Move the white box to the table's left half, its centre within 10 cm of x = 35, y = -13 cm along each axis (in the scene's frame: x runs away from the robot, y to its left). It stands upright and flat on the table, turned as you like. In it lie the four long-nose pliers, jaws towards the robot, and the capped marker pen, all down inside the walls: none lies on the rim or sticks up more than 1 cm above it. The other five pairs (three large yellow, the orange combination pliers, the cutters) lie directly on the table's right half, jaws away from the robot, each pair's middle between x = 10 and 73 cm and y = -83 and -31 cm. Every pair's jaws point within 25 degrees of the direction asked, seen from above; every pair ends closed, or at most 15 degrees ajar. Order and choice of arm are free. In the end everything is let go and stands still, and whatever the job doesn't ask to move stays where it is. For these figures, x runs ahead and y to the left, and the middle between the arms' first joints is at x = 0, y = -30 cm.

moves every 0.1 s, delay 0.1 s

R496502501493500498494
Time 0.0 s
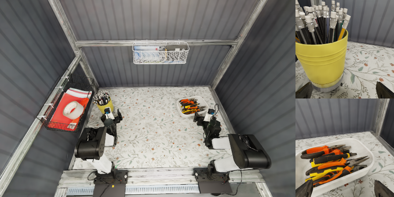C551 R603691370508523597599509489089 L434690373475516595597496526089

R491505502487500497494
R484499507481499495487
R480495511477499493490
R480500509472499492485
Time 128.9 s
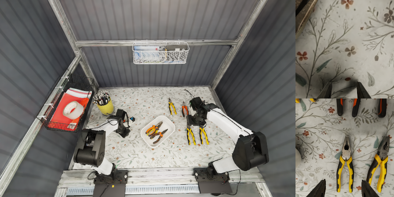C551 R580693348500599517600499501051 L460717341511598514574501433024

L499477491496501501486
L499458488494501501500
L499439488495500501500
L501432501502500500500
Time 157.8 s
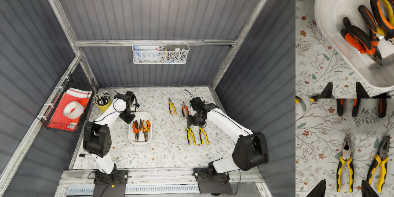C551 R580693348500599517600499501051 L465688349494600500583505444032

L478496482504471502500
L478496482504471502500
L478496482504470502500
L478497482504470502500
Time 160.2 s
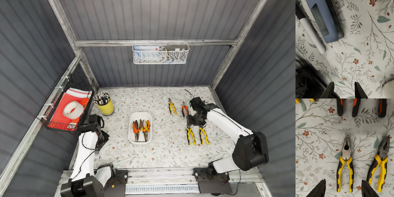C551 R580693348500599517600499501051 L431689310487599503551504586028

L485503481500483503500
L486503484500485503500
L487503486500486503500
L487503485500486503500
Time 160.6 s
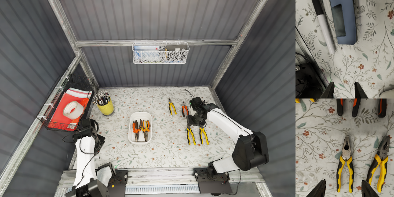C551 R580693348500599517600499501051 L427690305486599502533502594028

L489502487500488503500
L490502489500490503500
L490502489500490502500
L490502489500490502500
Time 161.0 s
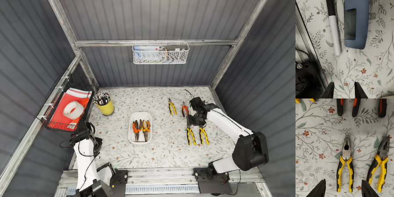C551 R580693348500599517600499501051 L424690301485599502520501598028

L490502490500491502500
L493503492500493502500
L495502495499495502500
L496502497499497502500
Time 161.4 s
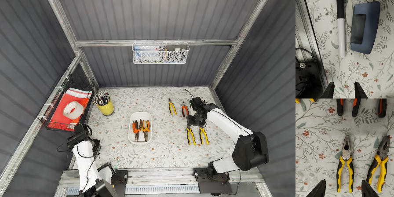C551 R580693348500599517600499501051 L422690299484599502513500599028

L496501497
L496501497
L496501498
L496501498
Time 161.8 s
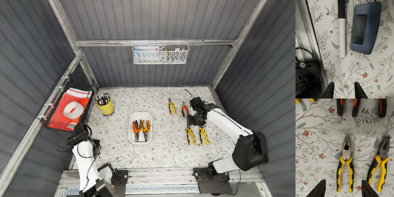C551 R580693348500599517600499501051 L422690299484599501512501599028

L497501498
L498501498
hold
hold
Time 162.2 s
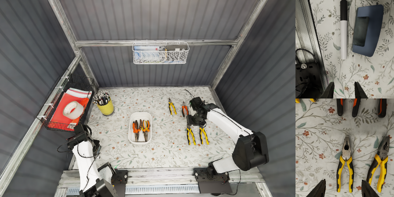C551 R580693348500599517600499501051 L421691299483599500511502599028

hold
hold
L500511504502500501500
L500522508504500502500
L498534507503501501500
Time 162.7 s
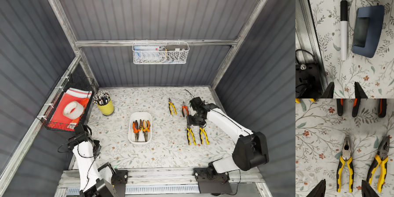C551 R580693348500599517600499501051 L421693298482598500510502599028

L495537507503501501500
L494528508503502501500
L493524509503502502500
L493521509503503501500
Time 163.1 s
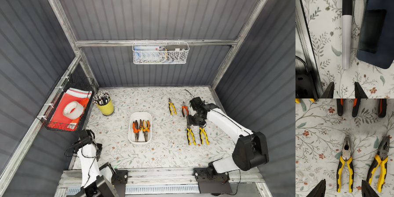C551 R580693348500599517600499501051 L422704298482598500509501600028

L494521507502503501500
L494518506502502500500
L495511507502503501500
L496509506502503500500
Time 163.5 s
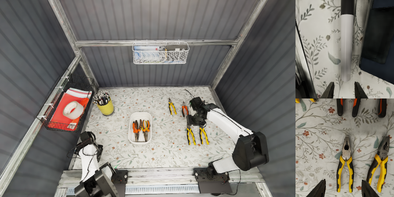C551 R580693348500599517600499501051 L420711298482598500509502600028

L498508505501503500500
L499510503
L500510502
L500510502
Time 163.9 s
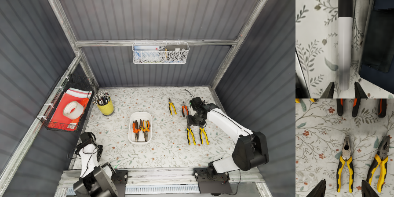C551 R580693348500599517600499501051 L419714298482598500509501600028

L500509501
L500507502
L500504502
L500502503
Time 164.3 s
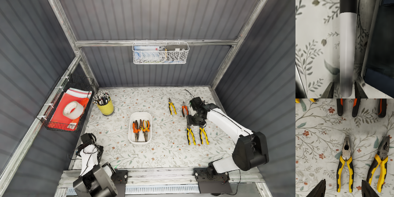C551 R580693348500599517600499501051 L419716298482598500509502600028

L500501502
L501501501499502498500
L501501501499502498500
L501501502
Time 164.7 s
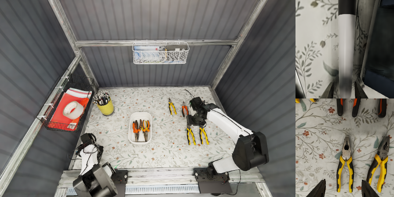C551 R580693348500599517600499501051 L419717298483598499510502599028

L500499503
L500498503
L500498503
L500498503
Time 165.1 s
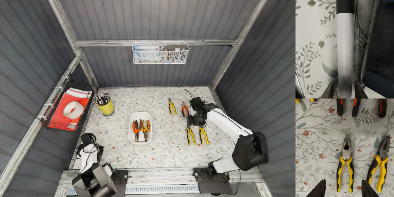C551 R580693348500599517600499501051 L419717298483598500511502599028

L500498502
L499498502
L499498502
L500499501
